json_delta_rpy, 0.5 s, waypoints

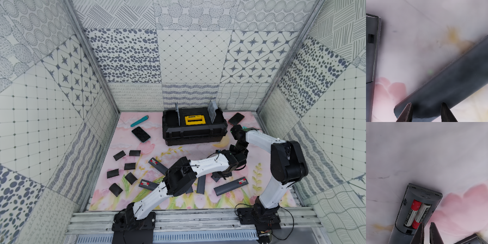R 292 -258 42, -7 0 -100, -46 -89 3, 5. L 215 -143 29, 20 0 -98, 0 -100 0, 30. Camera -112 91 877, 65 -4 -76, -4 -100 2

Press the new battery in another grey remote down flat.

{"right": {"position": {"x": 4.1, "y": 1.2, "z": 10.8}, "rotation": {"roll": 1.0, "pitch": -1.3, "yaw": 0.0}, "grip": 0.05}, "left": {"position": {"x": -1.7, "y": 2.1, "z": -5.0}, "rotation": {"roll": 0.9, "pitch": 0.6, "yaw": -0.1}, "grip": 0.32}}
